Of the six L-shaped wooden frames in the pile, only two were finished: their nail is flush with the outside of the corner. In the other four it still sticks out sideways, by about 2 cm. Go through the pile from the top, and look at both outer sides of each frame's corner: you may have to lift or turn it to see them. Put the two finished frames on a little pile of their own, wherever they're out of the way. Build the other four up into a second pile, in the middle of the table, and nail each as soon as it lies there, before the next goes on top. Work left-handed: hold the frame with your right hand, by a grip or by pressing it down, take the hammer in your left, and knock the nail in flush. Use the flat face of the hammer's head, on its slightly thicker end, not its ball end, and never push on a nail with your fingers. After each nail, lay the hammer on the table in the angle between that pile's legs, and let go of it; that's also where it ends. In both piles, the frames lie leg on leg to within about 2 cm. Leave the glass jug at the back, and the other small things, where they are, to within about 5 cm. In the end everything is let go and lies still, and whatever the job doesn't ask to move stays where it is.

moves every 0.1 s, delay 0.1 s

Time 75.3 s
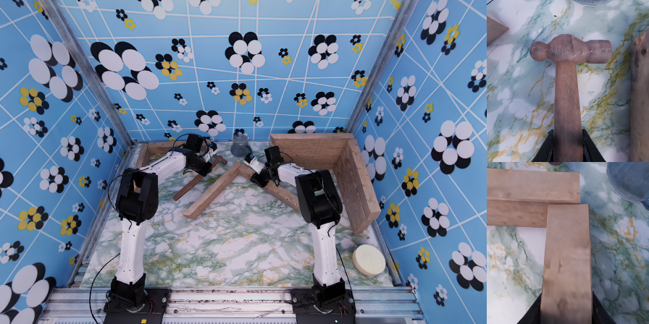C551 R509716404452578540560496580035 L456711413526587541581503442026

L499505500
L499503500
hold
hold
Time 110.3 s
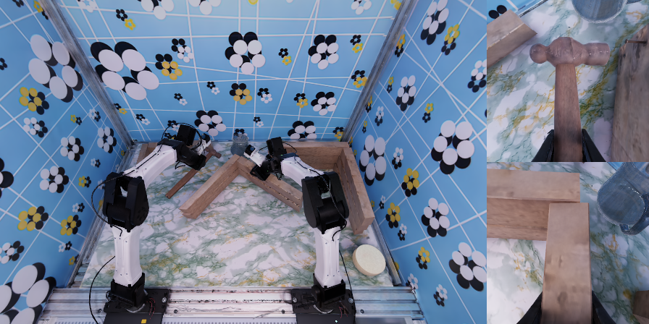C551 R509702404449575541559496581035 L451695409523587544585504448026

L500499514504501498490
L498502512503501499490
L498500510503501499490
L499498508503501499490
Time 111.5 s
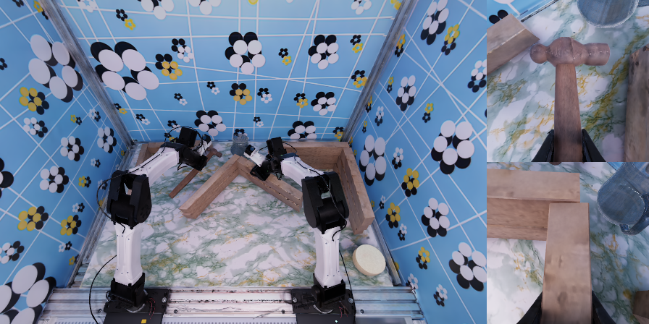C551 R509702404449575541559496581035 L451699413524585547585505448026

L498498501
L498498501
hold
hold
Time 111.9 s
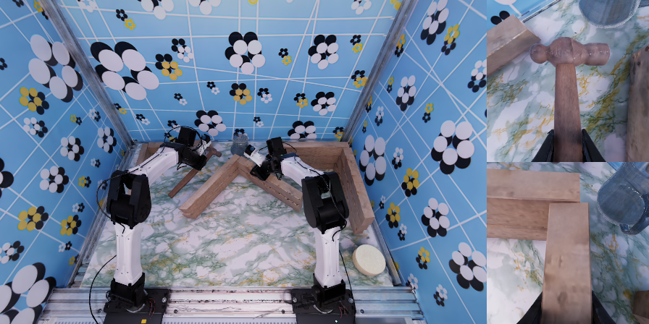C551 R509702404449575541559496581035 L450699414524585547585505448026

L501498500
L502498500
hold
hold
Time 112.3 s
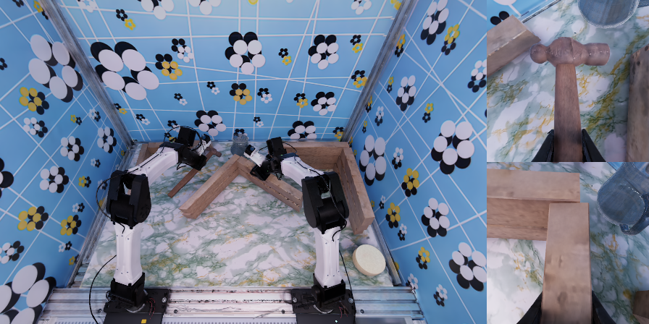C551 R509702404449575541559496581035 L450699414524585547585505448026

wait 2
L503499499
L505499499500501499490
L509499497500502499490
L512499496500503499490
L511499496
L513499496
L513499496500503500490
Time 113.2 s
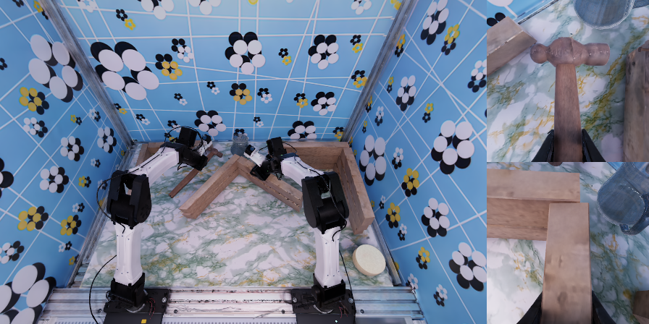C551 R509702404449575541559496581035 L452699413525585547584504446026

L512499496
L511499496
L510499497500502500490
L509499497
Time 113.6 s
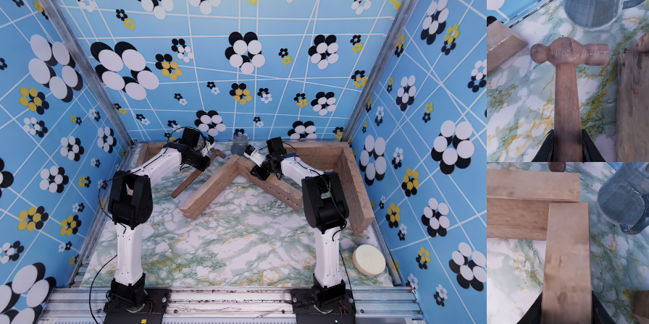C551 R509702404449575541559496581035 L455699412527585546583504444026

L506499498
L504499499
L503499499
L502499499
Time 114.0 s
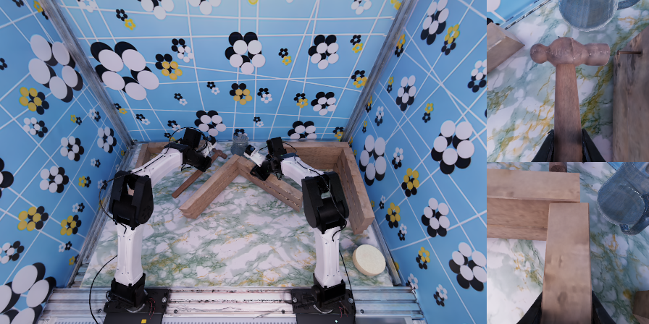C551 R509702404449575541559496581035 L457699412527585546582504444026

L502499499
L502499499
L502498499
L502499499
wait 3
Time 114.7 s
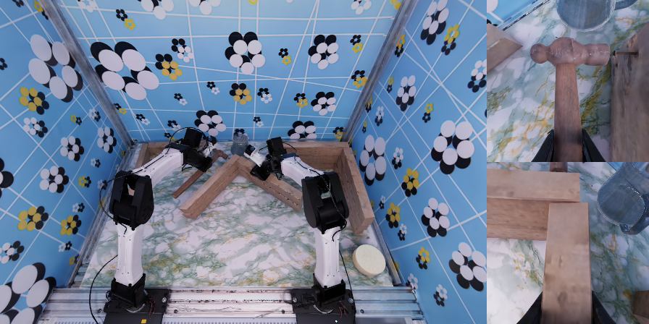C551 R509702404449575541559496581035 L457699411527585546582504443026

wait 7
L493499503500499500490
L487499505500497500490
L483499506500496500490
L478499508500495500490
L482499506500496500490
L489499504
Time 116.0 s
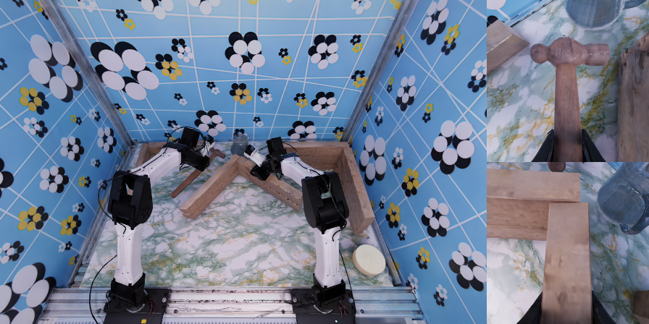C551 R509702404449576541559496581035 L453699413526585546584504445026

L525499490500506500490
L558499478500513500490
L553499480500512500490
L539499485500509499490
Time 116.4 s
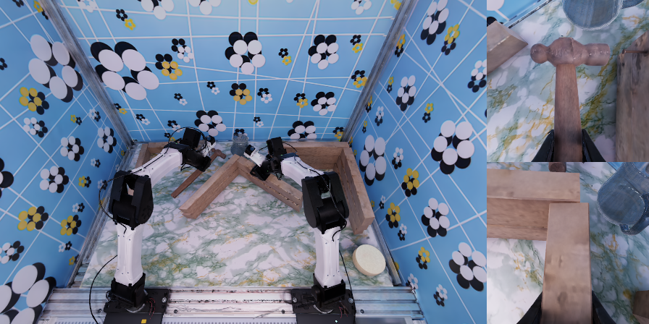C551 R509702404449576541559496581035 L458699411526585546582506443026

L502498499500502498490
L485498506499499497490
L471498511499496497490
L461498514500494497490
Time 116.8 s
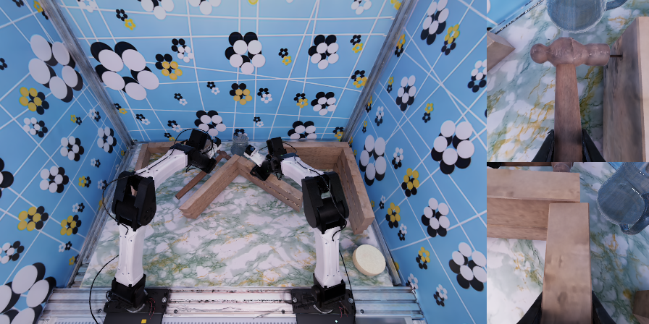C551 R509702404449576541559496581035 L460699410526585546582506442026

L467499511500494499490
L483499506
L529499489500508500490
L568499475500516499490
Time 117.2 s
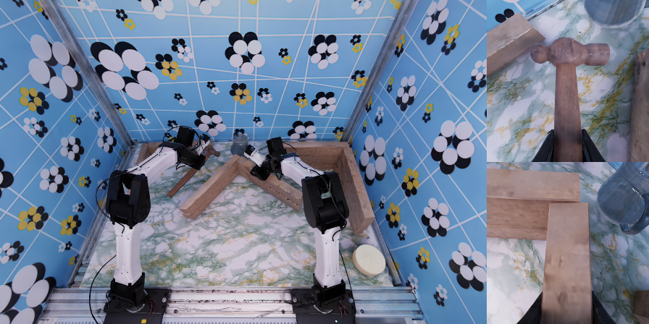C551 R509702404449576541559496581035 L449699414523585548586505449026

L562499476500515499490
L541499484500511499490
L498498501500502498490
L478498509499498497490
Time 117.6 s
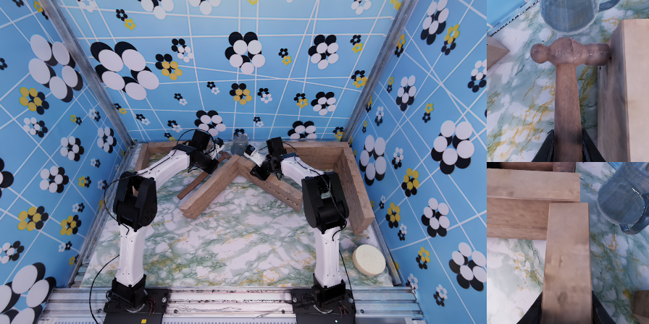C551 R509702404449576541559496581035 L464699409526585546580507441026

L466498513499495497490
L454498517500492499490
L465499512500494500490
L484499505
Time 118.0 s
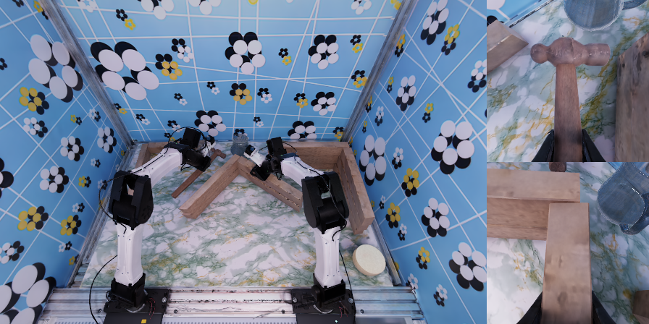C551 R509702404449576541559496581035 L453699413525585547585505447026

L529499489500508500490
L567499475500516499490
L562499476500515499490
L541499484500511499490
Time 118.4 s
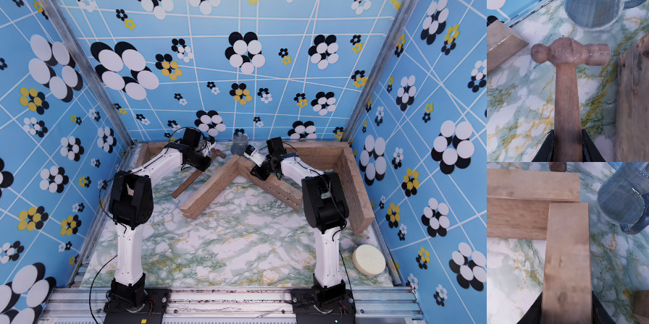C551 R509702404449576541559496581035 L460699410527585546582505443026

L500499500500502499490
L486499505499500498490
L476499509499498498490
L467499512500495499490
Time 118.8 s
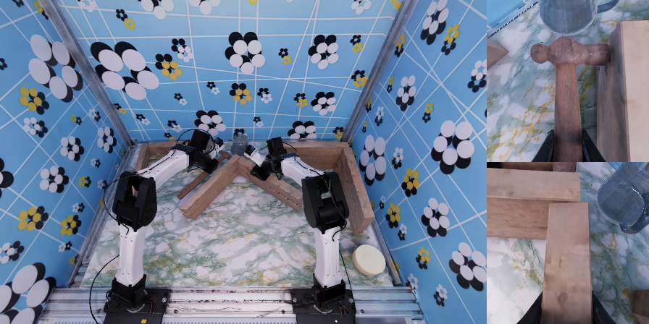C551 R509702404449576541559496581035 L463699409528585545581505441026

L475499509500496499490
L487499504
hold
L504499498
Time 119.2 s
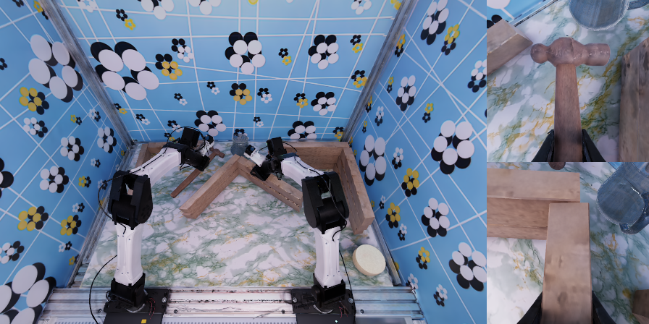C551 R509702404449576541559496581035 L454699413525585547584505446026

L504499498
L504499498
L503499499
L501499499
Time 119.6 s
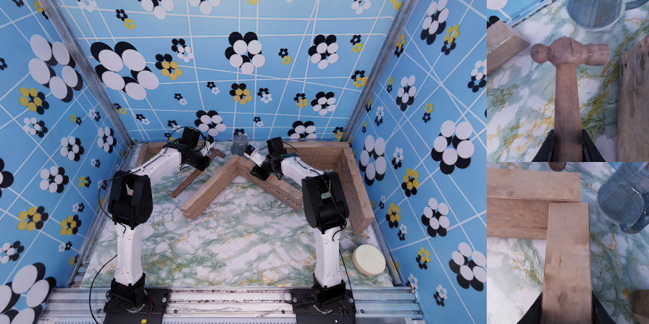C551 R509702404449576541559496581035 L455699412526585547584504445026

hold
hold
hold
R500501500500501500537 L498494499
R500501500500501500537 L498487498
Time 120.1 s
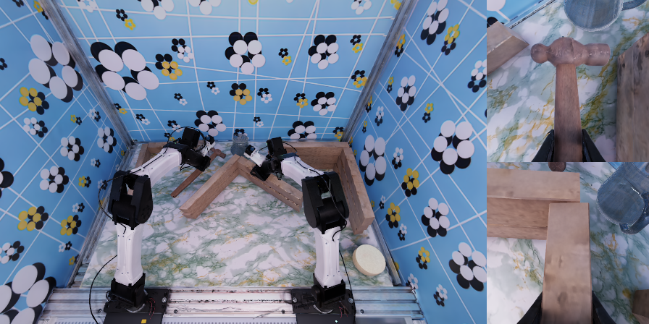C551 R509702404449576541558496581037 L455699412526585546583504445026

R500500500500501501531 L497473496
R497493504501502504500 L496458494
R495488506502502505500 L497456496
R495488506502502505500 L500450489503500499490
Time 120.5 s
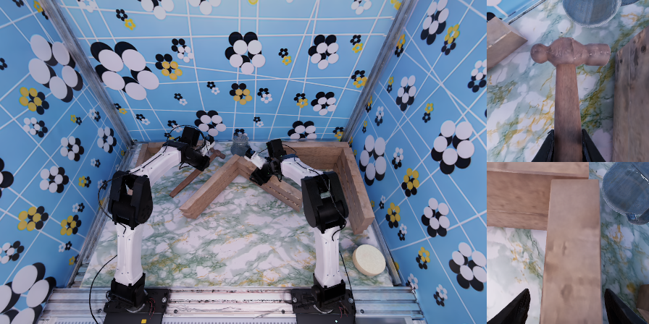C551 R510706402452579538557495582070 L455697411526586544583504444026

R495488506502502505500 L503449480503500499490
R494488506502502505500 L502457480
R495484505502502505500 L509465473502500498490
R497479504502502505500 L513476466
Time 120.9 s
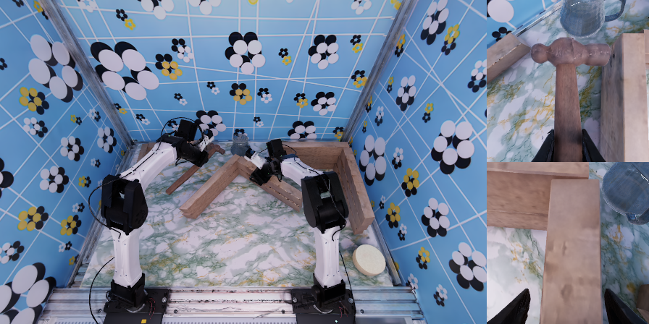C551 R510706402452579538557495582070 L456684407527584546582504443026

R498476503502502505500 L513486464500499498490
R501467501502502505500 L517491465
R504458499503502505500 L519493469502498497490
R508449498503503505500 L520494469504497497490
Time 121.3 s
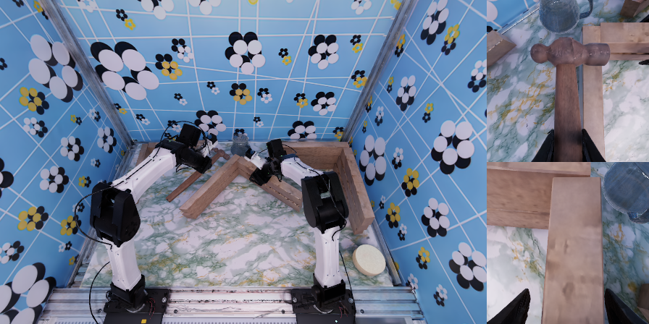C551 R511706401452580537557496582070 L462681394530585543580502440026

R516440498505505505500 L523495471504497496490
R522435498507507506500 L526496475505496496490
R524437498508508506500 L525497481506496496490
R530448496507510505500 L523505485505495496490
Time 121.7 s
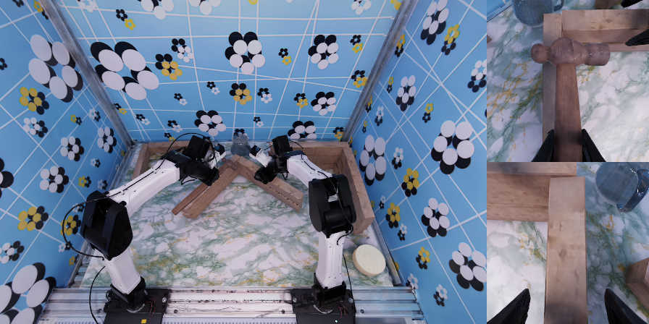C551 R517697399454580538561497579070 L471683381533584542578501438026

R535462491505511505500 L521511489505495497490
R539471489503513504500 L520515492505494497490
R541473490504514504500 L519520495506494497490
R541469493505515504500 L517524498506494496490
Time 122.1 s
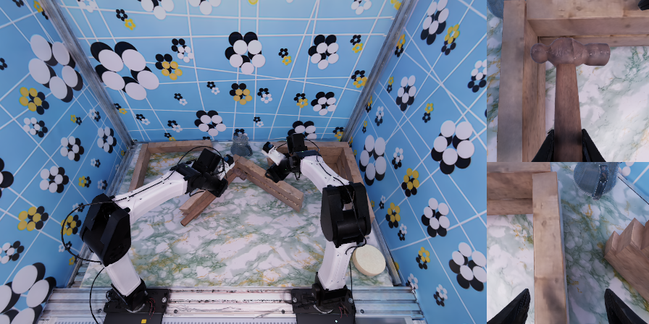C551 R529691395458580543568496573070 L479689373535584542577500437026

R541468494506515505500 L516527501506494496490
R528470498507512505500 L511518507506494497490
R528472497506512504500 L510523510505495497490
R530471497506513504500 L509532510505495498490
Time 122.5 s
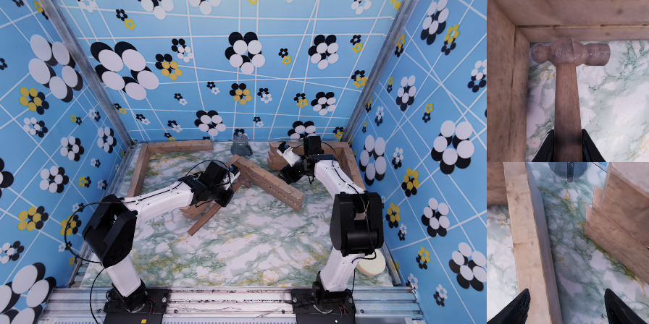C551 R542689392464580548576496564070 L483696370537582544578499437026

R538469496507515504500 L508545507503495499490
R531470498507512504500 L505539505502495501490
R530469498507512504500 L504533506502496500490
R530469498506512504500 L502527510504495499490
